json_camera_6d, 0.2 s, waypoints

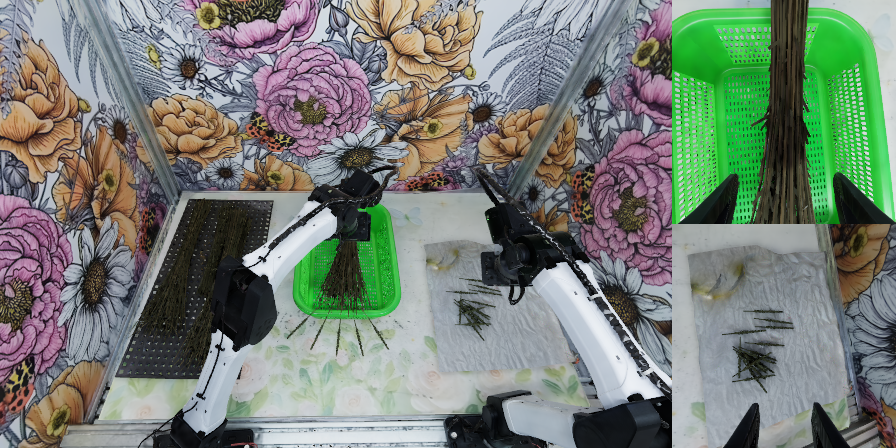R 363 106 765, 31 24 92, 95 -5 -30, 37. L 30 20 905, 9 21 97, 100 2 -10, 69. Camera 865, 2 -65 -76
{"right": {"position": [0.363, 0.106, 0.765], "rotation": [0.031, -0.969, 0.247, 0.952, -0.047, -0.304], "gripper": 0.037}, "left": {"position": [0.030, 0.020, 0.905], "rotation": [0.040, -0.978, 0.203, 0.995, 0.021, -0.096], "gripper": 0.069}}

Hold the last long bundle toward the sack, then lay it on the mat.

{"right": {"position": [0.363, 0.105, 0.764], "rotation": [0.026, -0.968, 0.250, 0.952, -0.053, -0.303], "gripper": 0.038}, "left": {"position": [0.034, 0.037, 0.940], "rotation": [0.040, -0.980, 0.196, 0.995, 0.021, -0.101], "gripper": 0.069}}
